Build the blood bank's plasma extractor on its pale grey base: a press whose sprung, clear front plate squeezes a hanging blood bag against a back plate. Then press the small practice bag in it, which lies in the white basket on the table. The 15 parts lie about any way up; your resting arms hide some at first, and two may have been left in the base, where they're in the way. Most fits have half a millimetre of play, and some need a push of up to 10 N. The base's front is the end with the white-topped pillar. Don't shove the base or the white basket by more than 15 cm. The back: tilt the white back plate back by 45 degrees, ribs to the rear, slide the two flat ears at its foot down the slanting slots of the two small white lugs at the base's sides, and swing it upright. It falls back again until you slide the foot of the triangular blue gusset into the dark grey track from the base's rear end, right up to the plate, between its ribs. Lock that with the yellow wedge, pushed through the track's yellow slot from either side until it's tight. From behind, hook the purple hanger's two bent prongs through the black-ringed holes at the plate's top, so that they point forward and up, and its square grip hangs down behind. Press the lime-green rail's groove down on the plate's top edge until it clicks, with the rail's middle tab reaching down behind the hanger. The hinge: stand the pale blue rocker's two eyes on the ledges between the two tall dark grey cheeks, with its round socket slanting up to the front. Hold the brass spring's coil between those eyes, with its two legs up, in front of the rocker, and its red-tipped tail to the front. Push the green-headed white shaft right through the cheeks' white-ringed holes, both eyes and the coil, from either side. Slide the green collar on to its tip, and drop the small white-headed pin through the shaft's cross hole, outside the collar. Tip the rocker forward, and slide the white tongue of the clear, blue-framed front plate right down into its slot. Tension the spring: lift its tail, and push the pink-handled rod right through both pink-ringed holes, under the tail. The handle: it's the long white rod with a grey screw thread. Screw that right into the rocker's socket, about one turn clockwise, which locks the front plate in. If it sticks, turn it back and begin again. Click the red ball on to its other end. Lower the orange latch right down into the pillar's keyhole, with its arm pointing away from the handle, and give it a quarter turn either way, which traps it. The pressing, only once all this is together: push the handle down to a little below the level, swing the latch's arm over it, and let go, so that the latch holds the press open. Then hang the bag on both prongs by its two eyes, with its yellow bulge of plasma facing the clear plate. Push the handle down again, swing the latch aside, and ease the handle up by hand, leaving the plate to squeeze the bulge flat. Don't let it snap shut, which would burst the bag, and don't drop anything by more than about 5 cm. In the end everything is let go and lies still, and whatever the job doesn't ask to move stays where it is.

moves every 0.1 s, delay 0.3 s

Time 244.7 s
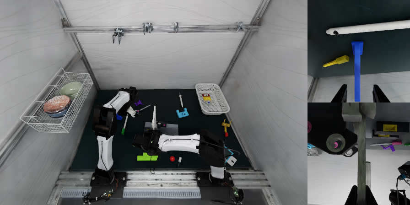C549 R498682352510549586401503510008 L435690390450586511477499403038

R500502503 L491533505
R500502502 L493529506
R500502502 L495524505
R500502502 L496519504
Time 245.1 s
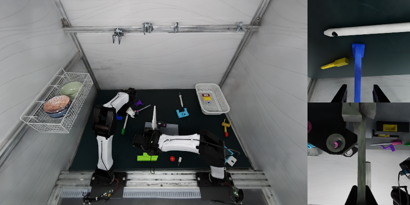C549 R498682352510549586401503510008 L433695391450586511479500402038

R500502503 L497517502
R500502503 L497516501
R500502503 L497517500
R500502503 L496517500
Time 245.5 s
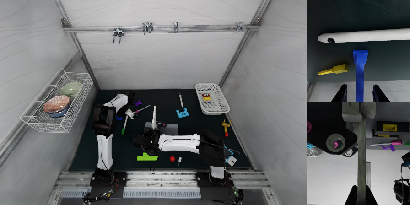C549 R498682352510549586401503510008 L431700392450586511479501402038

R500502503 L497518500
R500502503 L498515499
R500502502 L499513498
R500502503 L500510498
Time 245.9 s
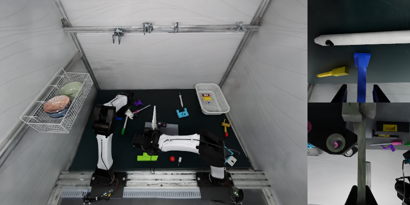C549 R498682352510549586401503510008 L429703393451586512479502402038

R500502503 L501509497
R500502503 L501509497
R500502502 L501509497
R500502503 L501507498
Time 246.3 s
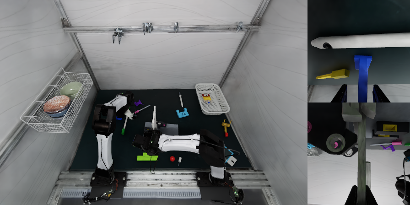C549 R498682352510549586401503510008 L428704393451586512479502402038

R500502503 L501505499
R500502503 L501503499
R500502503 L500501499
R500502502
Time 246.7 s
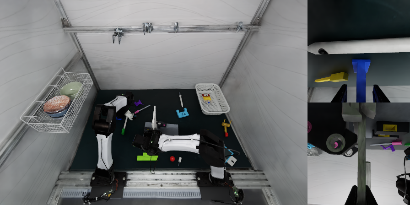C549 R498682352510549586401503510008 L429706393451587512478501403038

R500502502
R500502503
R500502503 L500499500500499500462
R500502503 L500499500500499500462
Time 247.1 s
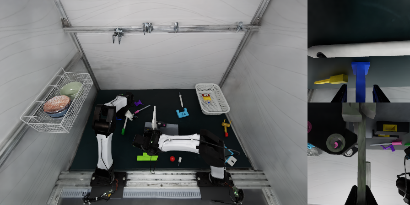C549 R498682352510549586401503510008 L429706393452587511477500403038

R500502502 L500499500500499500485
R500502502 L500499500500500500490
R500502503 L500499500500500500490
R500502503 L500499500500500500490
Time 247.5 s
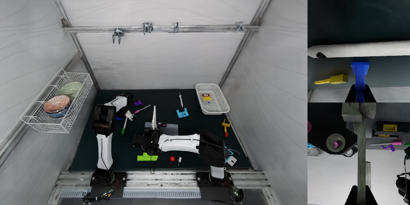C549 R498682352510549586401503510008 L429706392452587511477500403012

R500502502
R500502502
R500502503
R500502502
R500502503
R500502503
R500502502
R500502502
R500502503 L500490500
R500502503 L500480500
R500502502 L503466499504492497490
R500502503 L505456497508484493490
R500502503 L507460492512475489490
R500502502 L509466487515468487490
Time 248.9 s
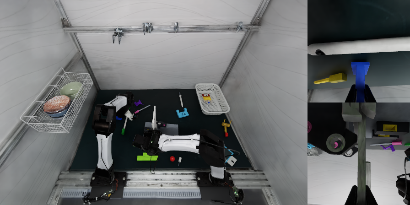C549 R498682352510549586401503510008 L429704392452587510478499402012

R500502502 L511473485515463485490
R500502503 L513478487516461484490
R500502503 L515481489516459484490
R500502502 L515482490515458484490
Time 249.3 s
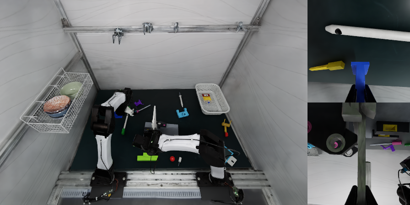C549 R498682352510549586401503510008 L431697390459591506501507400012

R500502503 L516484489514458485490
R500502503 L516486488513457485490
R500502502 L516487488511457485490
R500502502 L516488487509456485490
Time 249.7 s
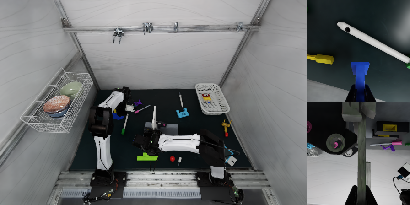C549 R498682352510549586401503510008 L434695386471596502540514409012

R500502502 L517490488508456485490
R500502503 L517491488507456485490
R500502503 L518491488505456486490
R500502502 L518490490505456486490
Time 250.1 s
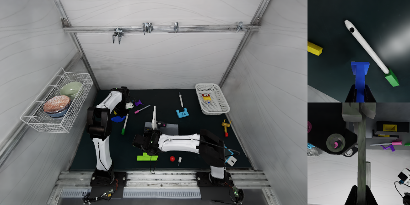C549 R498682352510549586401503510008 L438694383483599499574512434012

R500502503 L519491490503456486490
R500502502 L519491490502456486490
R500502502 L519492492501456487490
R500502503 L519492493500456487490
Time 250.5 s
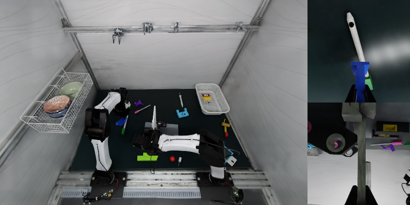C549 R498682352510549586401503510008 L442695378496600495596503471012

R500502503 L520492493499456487490
R500502502 L520492494498456487490
R500502502 L520493494497456487490
R500502503 L521493495496456487490
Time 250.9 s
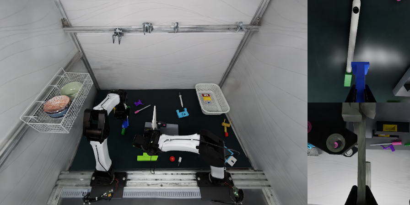C549 R498682352510549586401503510008 L447695374509599492599492513012

R500502502 L521494494494456487490
R500502503 L522494495493457487490
R500502502 L522494495491458487490
R500502502 L523495495490458487490
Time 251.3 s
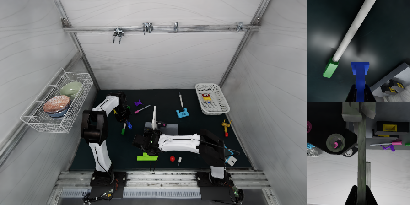C549 R498682352510549586401503510008 L452697370522597490584486553012

R500502503 L524496495488459488490
R500502503 L525497494488460488490
R500502502 L525498496489466489490
R500502502 L526499496491471490490
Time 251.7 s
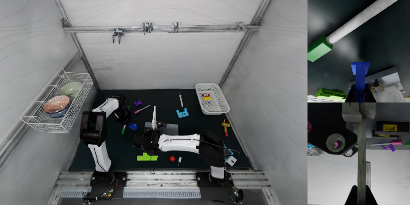C549 R498682352510549586401503510008 L457698367535593489554489583012

R500502503 L524498499495480492490
R500502503 L522497500498487494490
R500502502 L517494502501492495490
R500502502 L512492502503495496490
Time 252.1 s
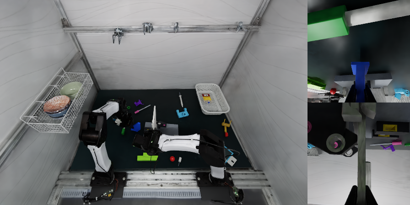C549 R498682352510549586401503510008 L461701365544589489525499597012

R500502503 L508492501503498497490
R500502502 L507491500503499497490
R500502503 L507490500504500497490
R500502503 L507490500504500497490
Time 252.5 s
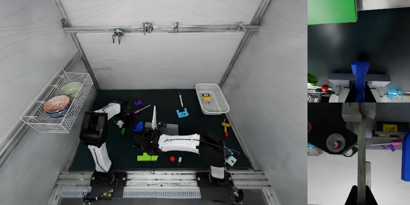C549 R498682352510549586401503510008 L465703364547588490514503599012

R500502503 L506492500503501498490
R500502503 L504495500
R500502503 L502499499
R500502503
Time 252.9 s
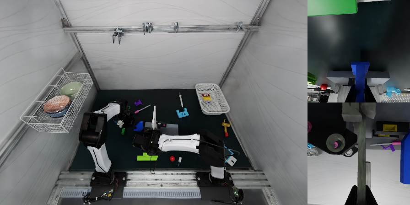C549 R498682352510549586401503510008 L466701364548587492514501599012

R500502503
R500502502
R500502502 L502501498500499500490
R500502502 L503502496500498499490
R500502503 L505502494500497499490
R500502503 L506501496
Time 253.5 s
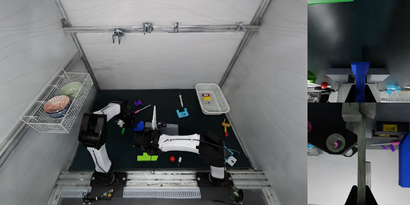C549 R498682352510549586401503510008 L467700364549587493514500599012

R500502503 L507499500
R500502502 L505499502
R500502502 L502500502
R500502503
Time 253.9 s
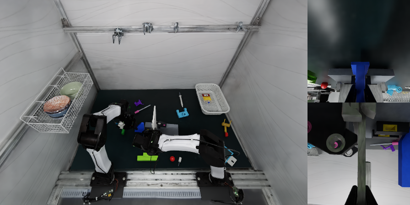C549 R498682352510549586401503510008 L468701362550587493512501599012

R500502503
R500502503
R500502503
R500502503
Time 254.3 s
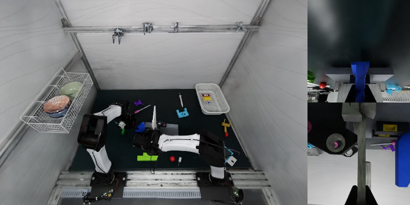C549 R498682352510549586401503510008 L469701363550586494512500599012

R500502503
R500502502 L500499500
R500502502
R500502502 L501499500
R500502502 L502499500
R500502503 L504499500
R500502503 L506499500
R500502502 L507499500
R500502502 L507499500
R500502503 L507499500
R500502503 L507500500
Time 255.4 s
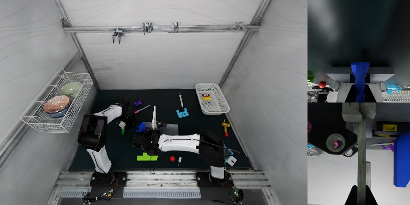C549 R498682352510549586401503510008 L470701362550586494511500599012

R500502502 L504500500
R500502503 L502500500
R500502503
R500502502
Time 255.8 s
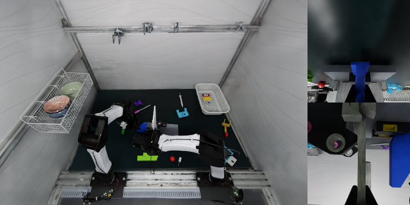C549 R498682352510549586401503510008 L472700362550586494512500599012

R500502503
R500502503
R500502502
R500502502
R500502502 L503500500
R500502503 L506500500
R500502503 L506500500
R500502502 L507500500
R500502502 L507500500
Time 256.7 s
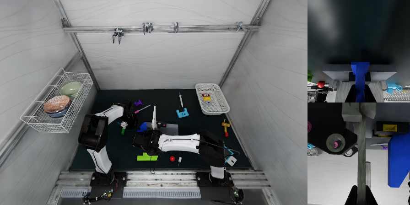C549 R498682352510549586401503510008 L473700362550586494511500599012

R500502503 L507500500
R500502503 L507500500
R500502502 L507500500
R500502503 L507500500
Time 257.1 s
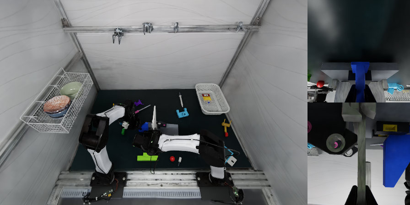C549 R498682352510549586401503510008 L475700362550586494512500599012

R500502502 L507500500
R500502502 L508500500
R500502503 L507500500
R500502502 L507500500
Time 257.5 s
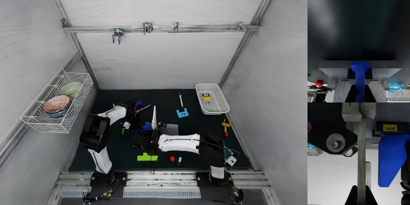C549 R498682352510549586401503510008 L478700362550586494512500599012

R500502502 L508500500
R500502503 L507500500
R500502502 L508500500
R500502502 L508500500
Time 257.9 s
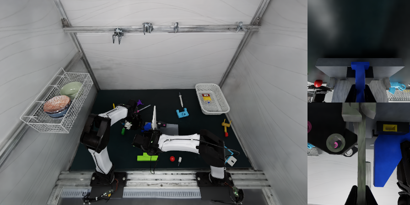C549 R498682352510549586401503510008 L480700361550586495511500599012

R500502502 L508500500
R500502503 L508500500
R500502503 L510500500
R500502502 L509500500
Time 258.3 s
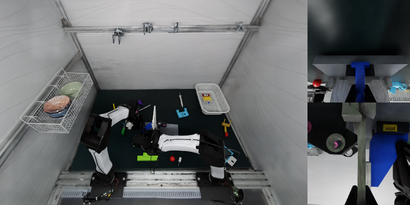C549 R498682352510549586401503510008 L482700361550586495511500599012

R500502502 L509500500
R500502502 L510499500
R500502503 L509499500
R500502502 L507499500
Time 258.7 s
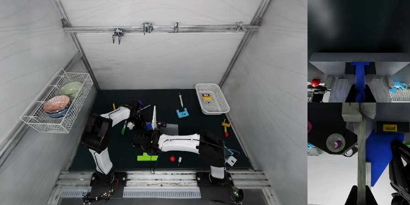C549 R498682352510549586401503510008 L484700361550586495511499599012

R500502502 L507499500
R500502502 L507499500
R500502502 L507499500
R500502502 L500500500500500500490
R500502502
R500502502
R500502502
R500502502 L503499500499501499490
R500502503 L505498500
R500502502 L505498499
R500502502 L505498498
R500502502 L505499498
R500502502 L505500498
R500502503 L505501498
R500502502 L505502499
R500502502 L505502500
R500502502 L505502501
R500502502 L505501502
R500502502 L505500502
R500502502 L505499502
R500502502 L505498502
R500502502 L505497501
R500502503 L505497500
R500502502 L505498500
R500502502 L505500500
R500502502 L505500500
R500502503 L505500500
R500502502 L505499500
R500502502 L505499500
R500502502 L505499500
R500502502 L505499500
R500502502 L504499500
R500502503 L504499500
R500502501 L505499500
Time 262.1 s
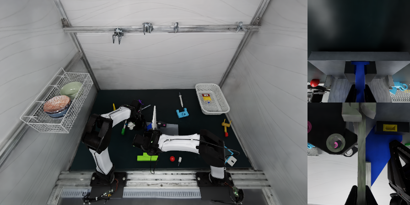C549 R498682352510549586401503510008 L485700361550587495510499599012

R501501499 L505499500
L504499500
L504499500
L504499500
L505499500
L504499500
L504499500
L504499500
L504499500
R500501500501501501516 L504499500
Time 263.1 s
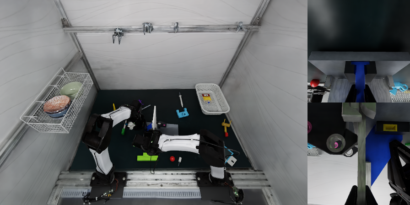C549 R498682351510549586401502510008 L485700361549587495510500599012

R500501500501501501516 L504499500
R500502499500500501513 L504499500
R497507496496499501500 L503499500
R496508495495498501500 L502499500
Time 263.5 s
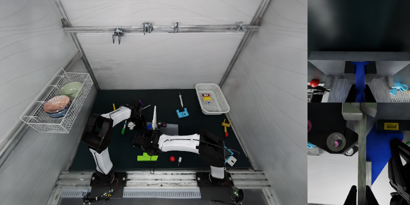C549 R499681352511548587401502511010 L485700361549587495510500599012

R496507495495498501500
R495502487495498501500
R495497480496499501500
R495491475497499501500
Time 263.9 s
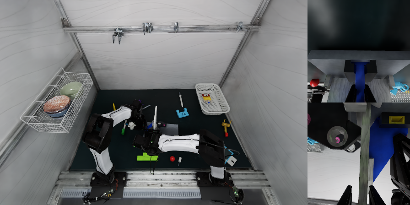C549 R500680352512544589401502513022 L486700361549587495511500599012

R495488475
R498489479
R501492486
R501492489
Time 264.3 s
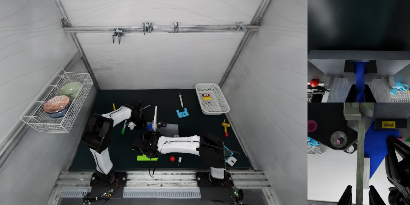C549 R498679348511547588401501512022 L486700361549587495511500599012

R500492489
R499492489
R498492488
R498492489
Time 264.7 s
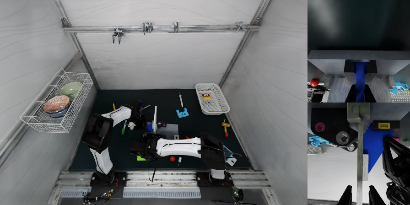C549 R498678344511548587401501512022 L486700361549587494511500599012

R498492489
R499493491
R500495494
R500496496
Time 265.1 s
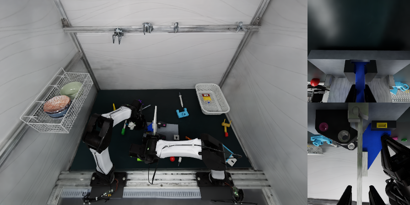C549 R497676341511548587401500512022 L486700361550587494511500599012

R499496497
R499496497
R498496497
R498497498
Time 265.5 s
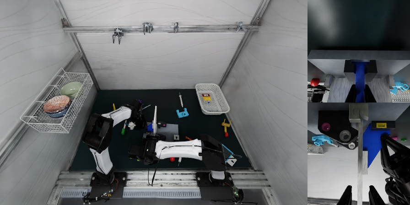C549 R498676340511548587401500513022 L486700361550587494511500599012

R499498499
hold
hold
hold
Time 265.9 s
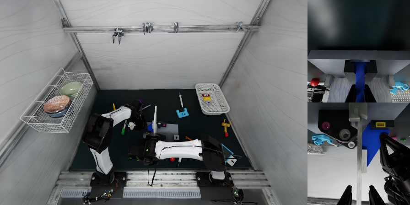C549 R497675339511548587401500512022 L486700361550587494511500599012

hold
L500500500500500500518
L500500500500500500518
L499500500500500501514
L489506505502498507500
